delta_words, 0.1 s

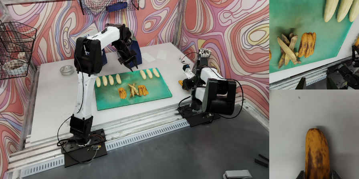R 316 690 783, -20 84 51, 93 0 36, 39. L -8 556 794, 45 89 -5, 84 -40 37, 30. Camera 709, -1 67 74, 100 1 0

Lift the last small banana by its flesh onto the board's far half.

R right 0 close 10 L right 0 open 1
